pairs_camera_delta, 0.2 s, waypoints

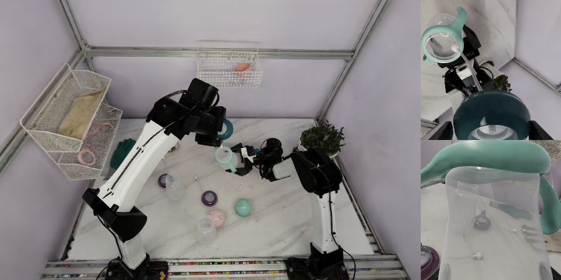R 71 84 906, -99 7 -8, -9 -92 38, 78. L 31 -35 688, 46 9 88, 15 -99 2, 66. Camera 870, 2 -65 -76

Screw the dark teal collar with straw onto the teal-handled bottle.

R: grip=-41 | L: position x=+5 y=+8 z=-4 rotation rx=-0.3 ry=+0.1 rz=+0.1 grip=-41
